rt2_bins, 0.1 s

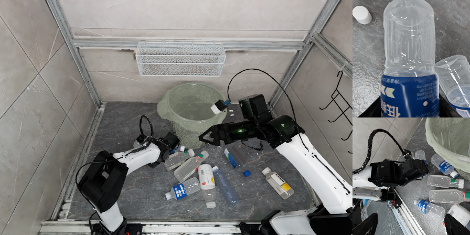R 256 -48 334, 20 79 -58, 56 -58 -59, 89. L 325 182 67, 44 32 -84, 75 -64 15, 61. Camera -115 74 874, 65 -1 -76, 0 -100 1

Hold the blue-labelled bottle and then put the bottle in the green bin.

0 128 128 128 128 128 128 5 125 126 134 132 120 118 199
